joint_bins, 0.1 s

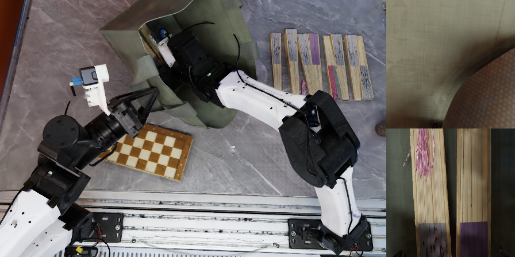R joints 45 126 92 -5 -2 1, 420 117 80, 53 56 -64, 71 -71 -3, 72. L joints -26 43 23 19 19 -50, 254 118 252, 71 -71 -3, -43 -46 77, 18. Camera -2 22 817, 31 2 -95, 3 -100 -1

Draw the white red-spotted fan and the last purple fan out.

128 130 130 128 128 128 196 128 128 128 128 128 128 0
